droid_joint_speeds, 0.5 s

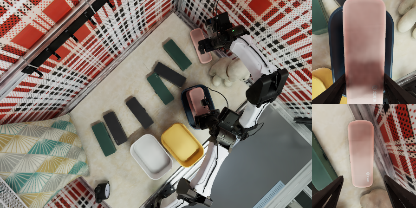R joints -22 126 106 -55 1 2, 455 -492 79, 23 -12 -97, -42 -91 1, 86. L joints -72 141 136 -68 -12 -44, 201 -205 103, 28 -20 -94, -44 -89 6, 74. Camera 400 -42 882, 2 -2 -100, -69 -72 0

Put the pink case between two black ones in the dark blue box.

[0.00, 0.00, 0.00, 0.00, 0.00, 0.00, 0.00, -0.01, 0.00, 0.00, 0.00, 0.00, -0.01, 0.34]
